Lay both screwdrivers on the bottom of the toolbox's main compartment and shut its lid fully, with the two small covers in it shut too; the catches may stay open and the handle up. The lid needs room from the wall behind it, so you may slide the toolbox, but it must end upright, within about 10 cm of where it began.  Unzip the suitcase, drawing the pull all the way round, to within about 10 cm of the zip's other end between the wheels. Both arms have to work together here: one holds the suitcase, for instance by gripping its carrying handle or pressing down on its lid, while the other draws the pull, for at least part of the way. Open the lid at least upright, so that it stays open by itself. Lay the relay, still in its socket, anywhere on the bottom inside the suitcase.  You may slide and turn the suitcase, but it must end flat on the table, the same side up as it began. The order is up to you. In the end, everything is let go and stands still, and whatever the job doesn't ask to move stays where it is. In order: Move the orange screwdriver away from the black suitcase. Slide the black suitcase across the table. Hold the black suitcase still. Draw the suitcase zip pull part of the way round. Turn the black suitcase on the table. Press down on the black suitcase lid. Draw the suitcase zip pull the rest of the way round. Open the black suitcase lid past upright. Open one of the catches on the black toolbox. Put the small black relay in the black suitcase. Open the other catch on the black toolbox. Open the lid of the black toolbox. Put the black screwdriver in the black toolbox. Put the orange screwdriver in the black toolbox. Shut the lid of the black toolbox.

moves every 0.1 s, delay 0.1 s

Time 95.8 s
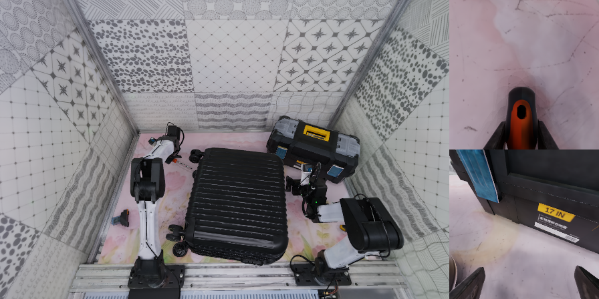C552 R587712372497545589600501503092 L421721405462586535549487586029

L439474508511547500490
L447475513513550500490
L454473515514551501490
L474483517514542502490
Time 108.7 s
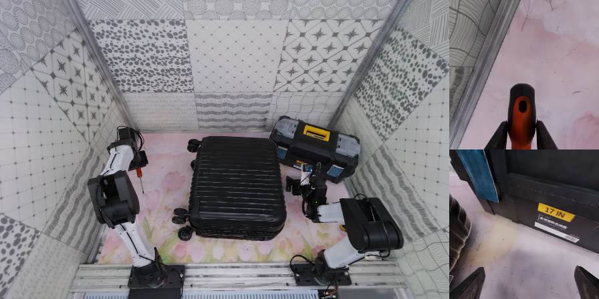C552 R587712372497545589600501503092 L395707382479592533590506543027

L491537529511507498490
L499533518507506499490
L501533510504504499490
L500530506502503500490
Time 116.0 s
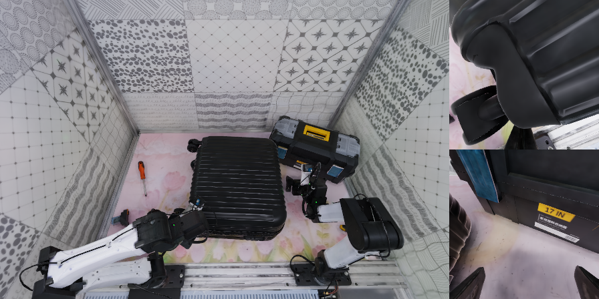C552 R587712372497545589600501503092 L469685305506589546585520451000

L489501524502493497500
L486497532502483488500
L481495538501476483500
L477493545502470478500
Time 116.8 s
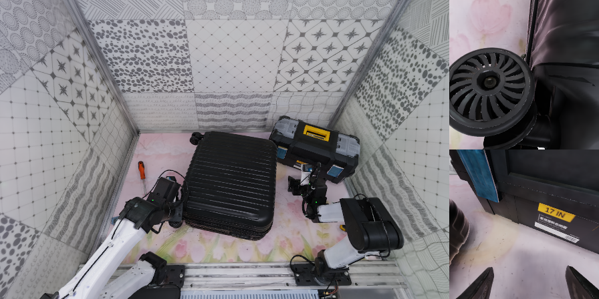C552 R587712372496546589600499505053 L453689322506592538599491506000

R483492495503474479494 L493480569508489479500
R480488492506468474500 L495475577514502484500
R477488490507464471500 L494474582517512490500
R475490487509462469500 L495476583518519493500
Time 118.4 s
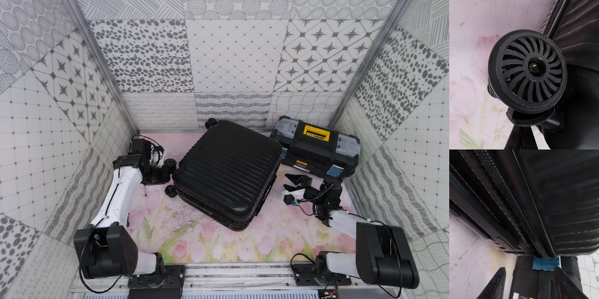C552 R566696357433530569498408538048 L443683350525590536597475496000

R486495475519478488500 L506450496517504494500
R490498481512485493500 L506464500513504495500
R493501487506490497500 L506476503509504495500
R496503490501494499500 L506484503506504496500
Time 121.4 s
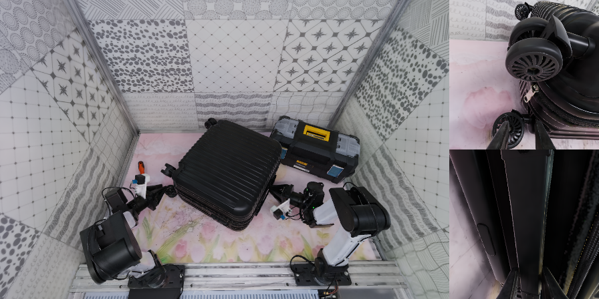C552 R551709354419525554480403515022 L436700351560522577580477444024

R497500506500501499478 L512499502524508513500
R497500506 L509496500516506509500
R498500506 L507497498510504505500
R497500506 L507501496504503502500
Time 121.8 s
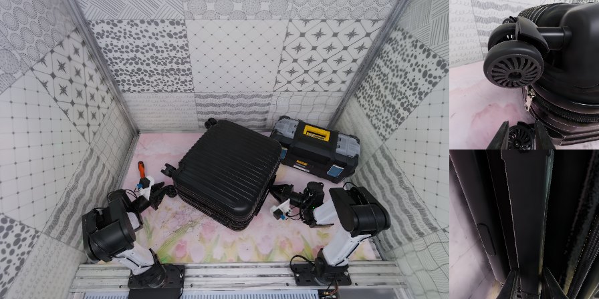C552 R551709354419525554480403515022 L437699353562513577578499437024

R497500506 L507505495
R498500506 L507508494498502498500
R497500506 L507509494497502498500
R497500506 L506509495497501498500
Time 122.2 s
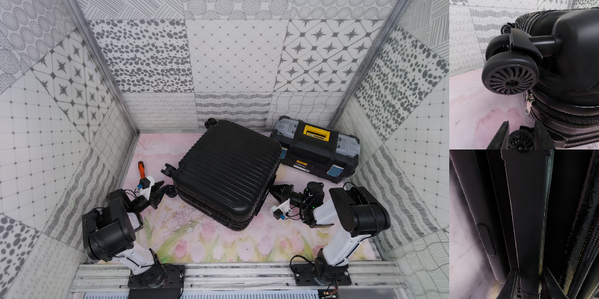C552 R551709354419525554480403515022 L438699352563512577577501436024

R497500506 L504506497
R497500506 L502503498
R497500506
R497500506
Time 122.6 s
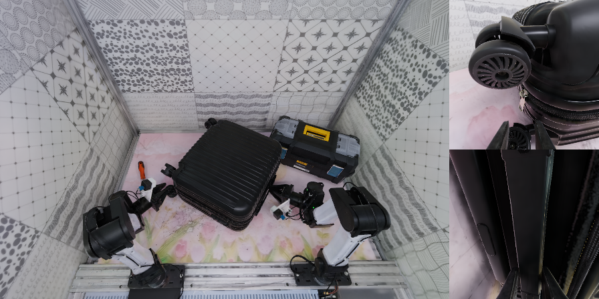C552 R551709354419525554480403515022 L439700351564513576577500436024

R497500506
R497500506 L505502501499507499500
R497500506 L510504502498514498500
R497500506 L511504506498517497500
R497500506 L510503508499517497500
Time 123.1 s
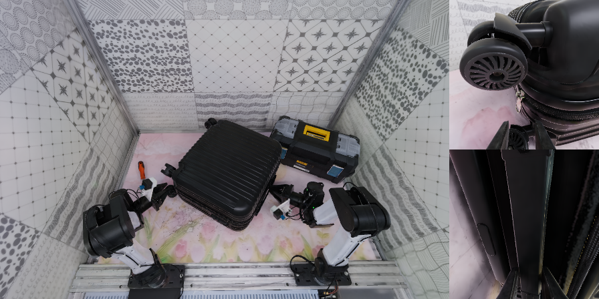C552 R551709354419525554480403515022 L441700353570513570570499429024

R497500506 L506503512498508499500
R497500506 L502503517498499501500
R497500506 L504502515498496501500
R497500506 L504502515498495501500
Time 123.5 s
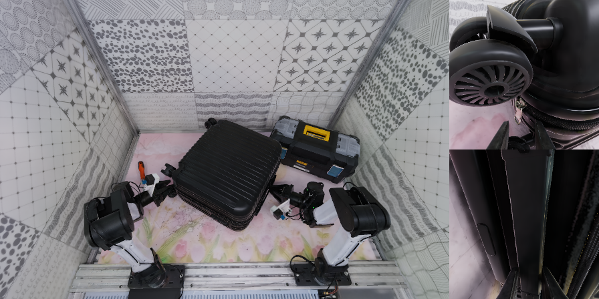C552 R551709354419525554480403515022 L443701356575513564565498424024

R497500506 L502500508499498500500
R497500506 L500499503500500500500
R497500506 L497500501500500500495
R497500506 L498500501499500499495
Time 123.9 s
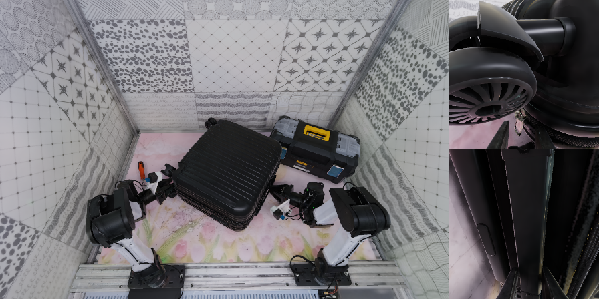C552 R551709354419525554480403515022 L445701358575513565565498424023

R497500506 L498500501499500499491
R497500506 L498500501499500499491
R497500506 L498500501499500499492
R497500506 L499500500499500499494
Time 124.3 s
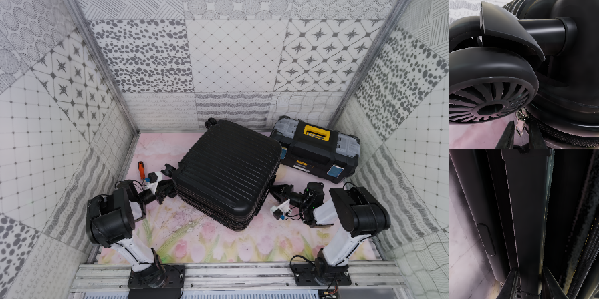C552 R551709354419525554480403515022 L444701358575513565566498425010

R497500506 L500500500499501499495
R497500506 L501500500499501499495
R497500506 L501500500499501499495
R497500506 L501500500499501499495
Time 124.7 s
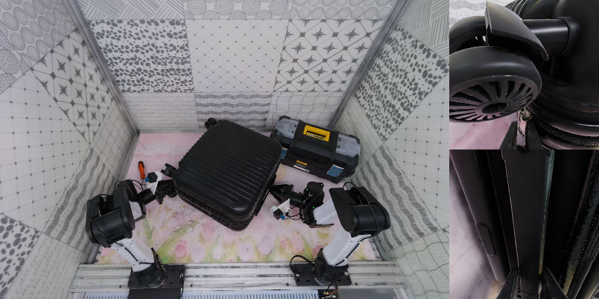C552 R551709354419525554480403515022 L444701358575513565566498425007

R497500506 L500500500500500500506
R497500506
R497500506
R497500506
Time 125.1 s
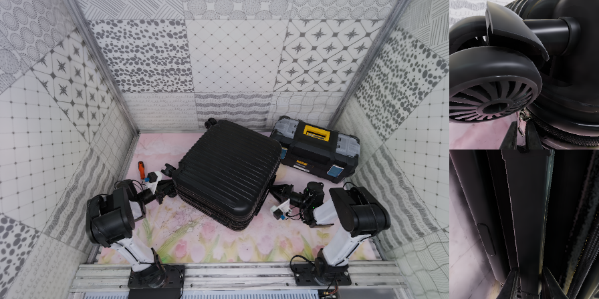C552 R551709354419525554480403515022 L444701358575513565566498425007

R497500506
R497500506
R497500506
R497500506
R497500506 L499500496498497501500
R497500506 L499500492496494503500
R497500506 L499501487494491505500
R497500506 L499501483493490507500
R497500506 L500501482494489508500
R497500506 L500502482494489508500
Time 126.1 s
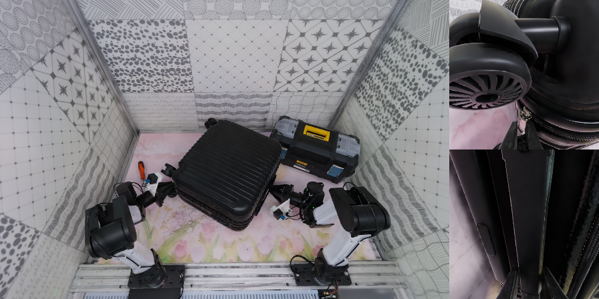C552 R551709354419525554480403515022 L444701354567521571573495432006

R497500506 L502502482494490508500
R497500506 L501504484493488509506
R497500506 L500500500500500500500
R497500506 L500500500500500500506
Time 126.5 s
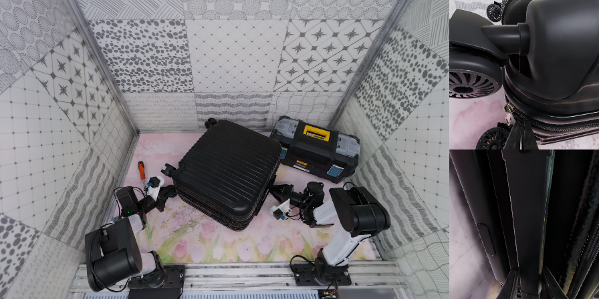C552 R551709354419525554480403515022 L446699349563526573577497436000

R497500506 L498500503
R497500506 L498494501503499502500
R497500506 L498491502505499503500
R497500506 L498494502504499503500
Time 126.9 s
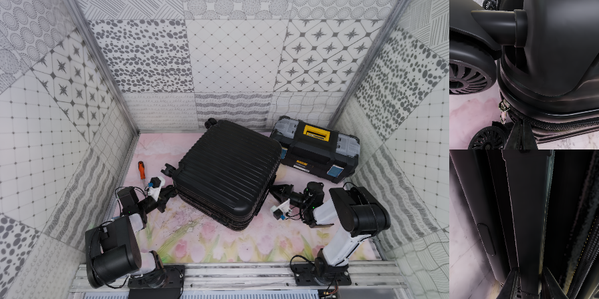C552 R551709354419525554480403515022 L447701349565527571575493435000

R497500506 L498494502504499503500
R497500506 L490494498504501501523
R497500506 L483494494505504500523
R497500506 L480491503514510500514
R497500506 L484488513523517501500
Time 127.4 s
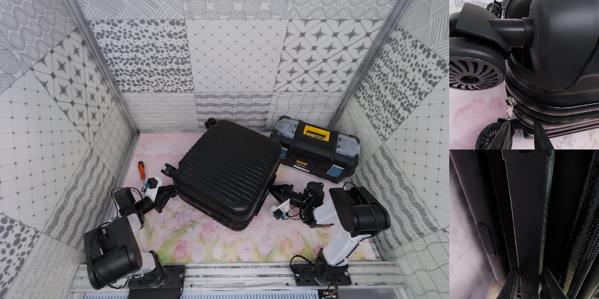C552 R551709354419525554480403515022 L441699349565523572575496434022

R497500506 L498498517516513500500
R497500506 L507502518508505500500
R497500506 L512499515504501501500
R497500506 L513498514
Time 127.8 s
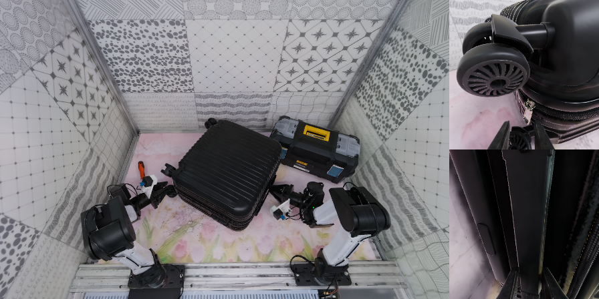C552 R551709354419525554480403515022 L442699354573515566567502426022

R497500506 L505499508501498501500
R497500506 L501500503501499501500
R497500506 L498502500500499500495
R497500506 L499503500500499500495
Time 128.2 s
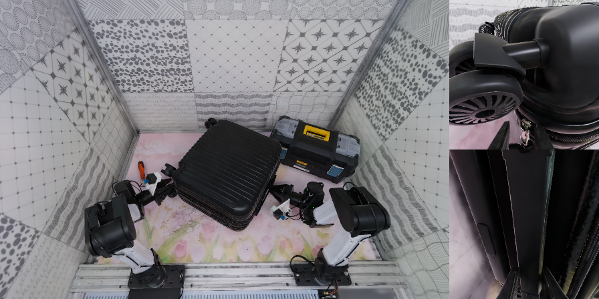C552 R551709354419525554480403515022 L444698355574514566566503425021

R497500506 L500503500500499500490
R497500506 L500504500500499500491
R497500506 L500505499499499500492
R497500506 L499505501499499501495
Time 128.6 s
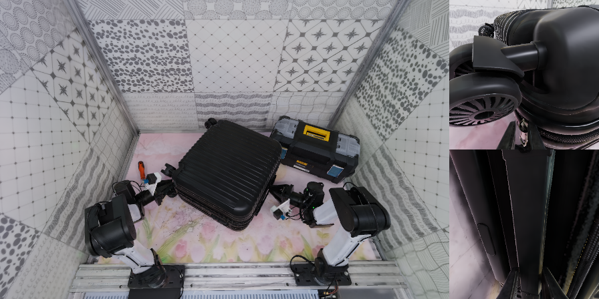C552 R551709354419525554480403515022 L445698355574513565566503425009

R497500506 L499504501499499501495
R497500506 L499505501499499501495
R497500506 L499504501499499501495
R497500506 L499504501499499501505
R497500506 L499504501
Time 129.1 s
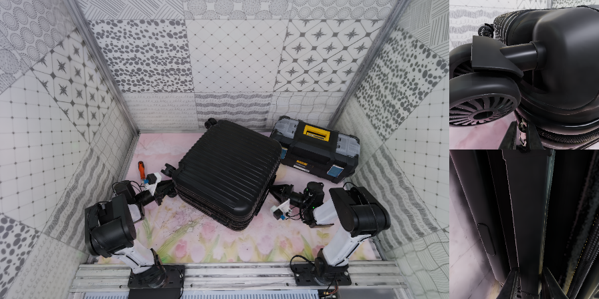C552 R551709354419525554480403515022 L445698355574513565566503425008

R497500506 L499504501
R497500506 L499504501
R497500506 L499504500
R497500506 L499503500
R497500506 L499503500
R497500506 L499504500
R497500506 L499504500499499500514
R497500506 L499503500499499500511
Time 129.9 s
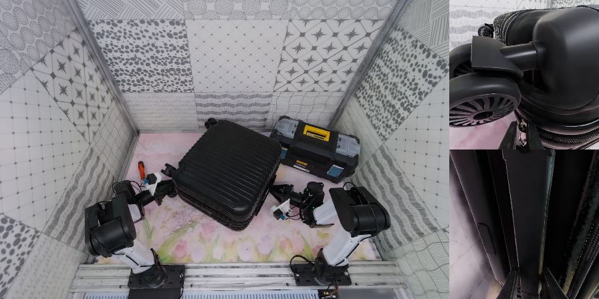C552 R551709354419525554480403515022 L444698355574513566566504425012

R497500506 L499503500499499500506
R497500506 L501497499
R497500506 L501496499
R497500506 L501496499
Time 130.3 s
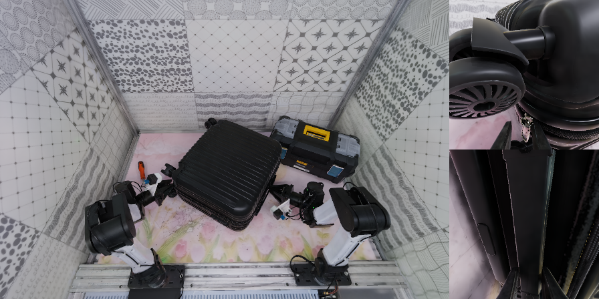C552 R551709354419525554480403515022 L444700355573515566567502426019

R497500506 L501496499
R497500506 L497496496
R497500506 L494495494
R497500506 L492495492
R497500506 L493495490
R497500506 L496495492
R497500506 L499495495501503499500
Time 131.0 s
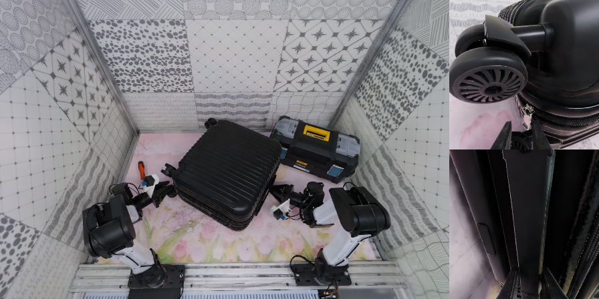C552 R551709354419525554480403515022 L441700353572515568568502427019

R497500506 L501494498502503499500
R497500506 L501493499502502500500
R497500506 L500492500503502500500
R497500506 L500492500503502500500
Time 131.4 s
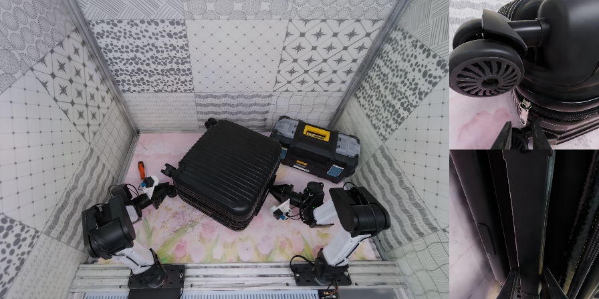C552 R551709354419525554480403514022 L441701352573515567568501426019

R497500506 L500493501503502500500
R497500506 L499495501
R497500506 L499497501
R497500506 L499498501
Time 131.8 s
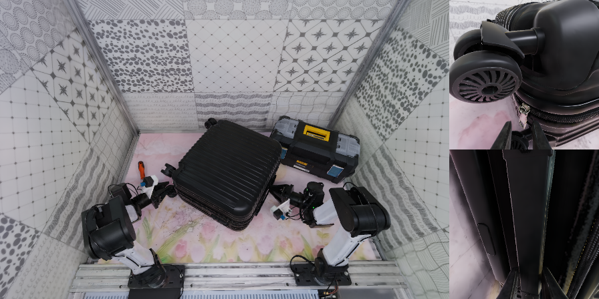C552 R551709354419525554480403514022 L441699353574514566566503425019

R497500506
R497500506
R497500506
R497500506
R497500506
R497500506 L500503503498499500500
R497500506 L501505507497498500500
R497500506 L502508510496498499500
R497500506 L502511513495497499500
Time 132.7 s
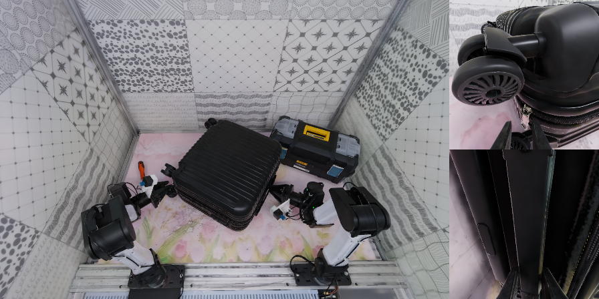C552 R551709354419525554480403514022 L441698353574513566567503425019

R497500506 L501511511495497499500
R497500506 L499509509496497500500
R497500506 L498506506497497500500
R497500506 L499507505497498500500
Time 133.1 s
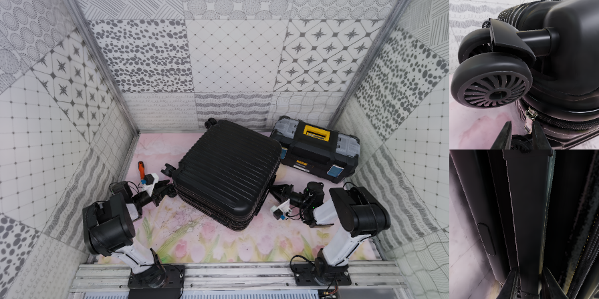C552 R551709354419525554480403514022 L441699355573514566567501426019

R497500506 L500507504497498500500
R497500506 L500507504497498500500
R497500506 L500507503498498500500
R497500506 L500505502
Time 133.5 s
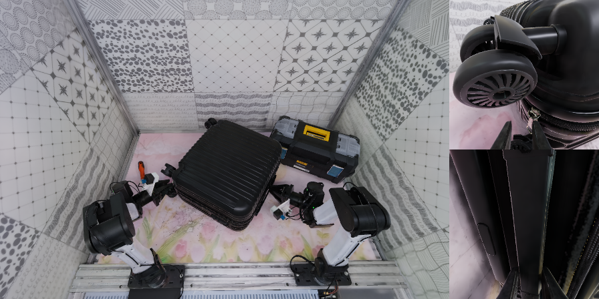C552 R551709354419525554480403514022 L441701356573515567568500427019

R497500506 L500502501
R497500506
R497500506 L501501499
R497500506 L501501498
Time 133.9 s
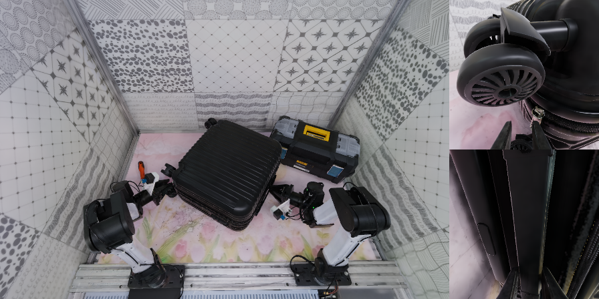C552 R551709354419525554480403514022 L441701357572516568569500427019

R497500506 L501501498
R497500506 L502501498
R497500506 L502501498
R497500506 L501501498
R497500506 L501501498
R497500506
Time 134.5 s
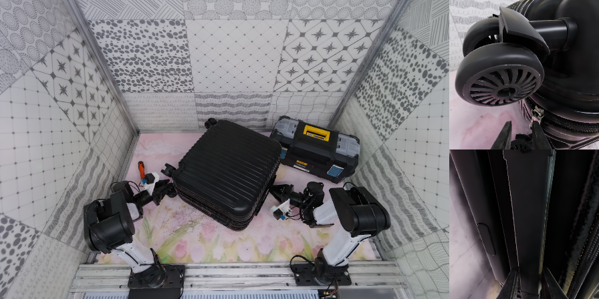C552 R551709354419525554480403514022 L441701356572516568569500427019

R497500506
R497500506
R497500506
R497500506 L499500497499502499500
R497500506 L497500494499504498500
R497500506 L500499491500504498500
R497500506 L502497490501504499500
R497500506 L503495494502503499500
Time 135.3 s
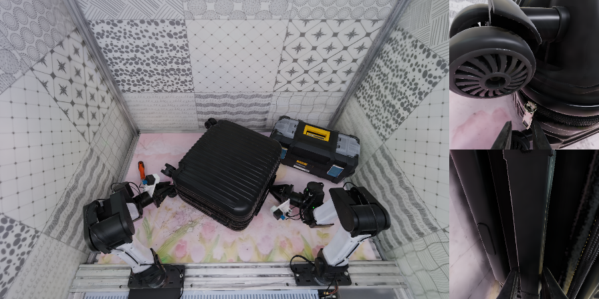C552 R551709354419525554480403514022 L442703354574516565566496425019

R497500506 L504494498502502500500
R497500506 L505493502503501500500
R497500506 L507493505503501500500
R497500506 L504493505503500501500
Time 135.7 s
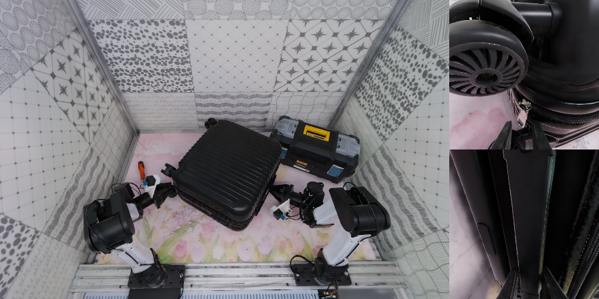C552 R551709354419525554480403514022 L444703354575516564565495424019

R497500506 L500495505
R497500506 L497497504
R497500506 L497497503
R497500506 L497498503
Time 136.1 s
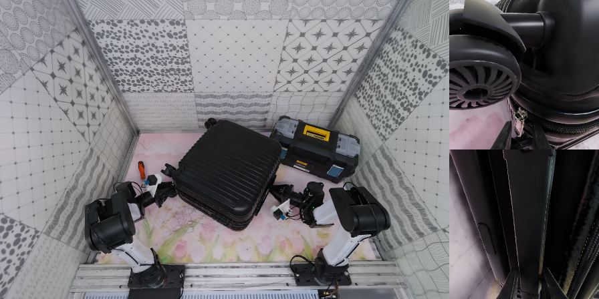C552 R551709354419525554480403514022 L445702354576515564565496424019

R497500506 L497498502
R497500506 L497498502
R497500506 L498498501
R497500506 L499498501
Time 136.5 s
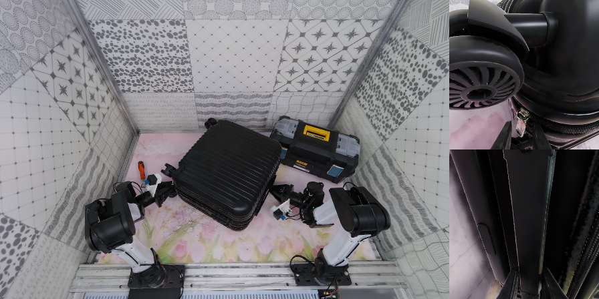C552 R551709354419525554480403514022 L444702355575515564565497424019

R497500506 L500498501
R497500506 L500498500
R497500506
R497500506
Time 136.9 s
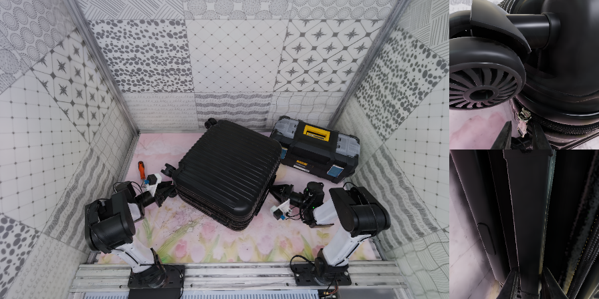C552 R551709354419525554480403514022 L444702355575515565566497425019

R497500506
R497500506
R497500506
R497500506 L502500500500501500494
R497500506 L504500501500501500494
R497500506 L503500501500500500495
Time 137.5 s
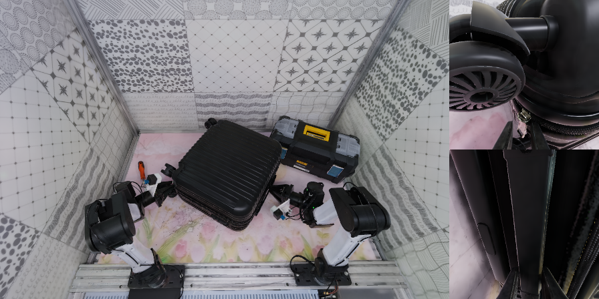C552 R551709354419525554480403514022 L444701355575515565566498425013

R497500506 L502500501
R497500506
R497500506
R497500506 L501500500500500499495
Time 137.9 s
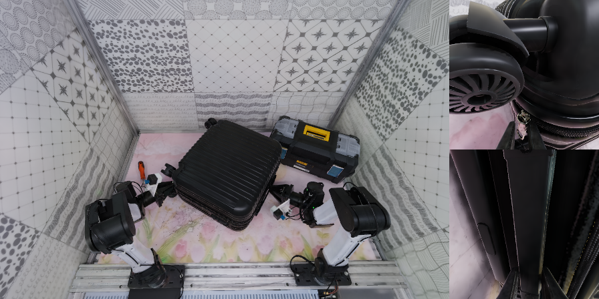C552 R551709354419525554480403514022 L445701355575515565566498425011

R497500506 L501500500500500499495
R497500506 L501500500500501499495
R497500506 L501500500500501499495
R497500506 L501500500500501499495
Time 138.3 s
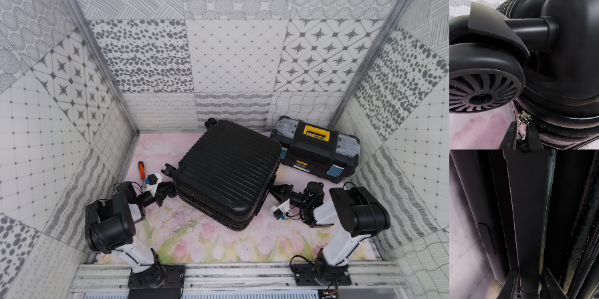C552 R551709354419525554480403514022 L444701355574515566567498425008

R497500506 L501500500500501499504
R497500506
R497500506
R497500506
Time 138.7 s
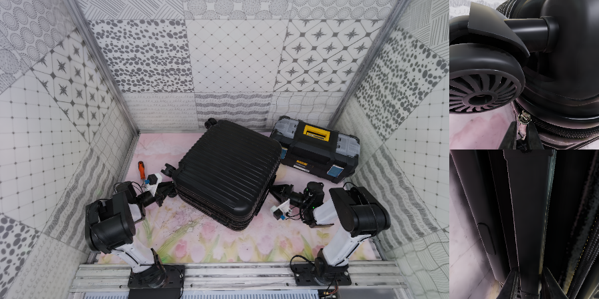C552 R551709354419525554480403514022 L444701355574515566567498425008

R497500506
R497500506
R497500506
R497500506
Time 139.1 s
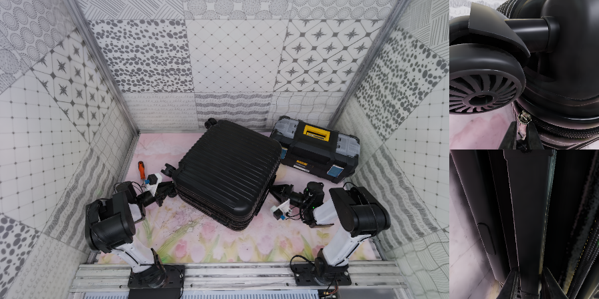C552 R551709354419525554480403514022 L444701355574515566567499425008

R497500506 L501500495497498501500
R497500506 L501500491496496503500
R497500506 L502500486494493505500
R497500506 L502501482492490507500
R497500506 L503501481491489507500
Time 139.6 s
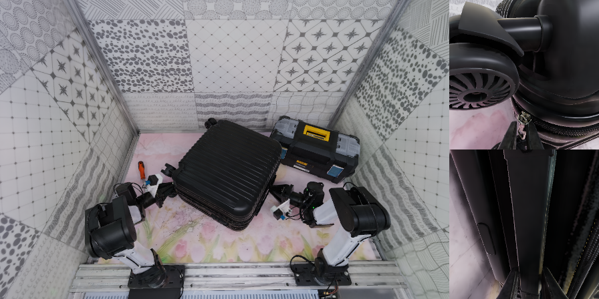C552 R551709354419525554480403514022 L445701353570520569571499429008

R497500506 L504501482491490506500
R497500506 L505502483492490506500
R497500506 L506502484492490505500
R497500506 L507502484493489505500
